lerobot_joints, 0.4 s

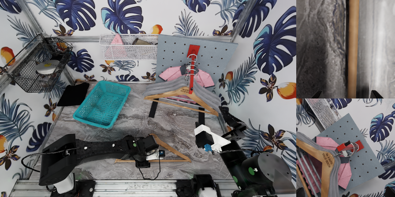R joints 2 22 61 -38 -13 -56, 165 -263 423, 97 25 2, 12 -55 83, 93. L joints -68 106 66 -34 4 21, 139 -54 26, 4 -27 -96, -100 -3 -3, 53. Camera -55 -61 798, 63 0 -78, 0 -100 0
{"right_j1.pos": 1.7, "right_j2.pos": 21.5, "right_j3.pos": 61.2, "right_j4.pos": -37.9, "right_j5.pos": -12.8, "right_j6.pos": -56.0, "right_grip.pos": 100, "left_j1.pos": -67.8, "left_j2.pos": 106.4, "left_j3.pos": 66.0, "left_j4.pos": -34.3, "left_j5.pos": 3.6, "left_j6.pos": 20.6, "left_grip.pos": 57}

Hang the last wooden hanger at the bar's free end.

{"right_j1.pos": 1.7, "right_j2.pos": 21.5, "right_j3.pos": 61.2, "right_j4.pos": -37.9, "right_j5.pos": -12.8, "right_j6.pos": -56.0, "right_grip.pos": 100, "left_j1.pos": -67.2, "left_j2.pos": 108.1, "left_j3.pos": 64.9, "left_j4.pos": -33.7, "left_j5.pos": 5.3, "left_j6.pos": 22.1, "left_grip.pos": 57}
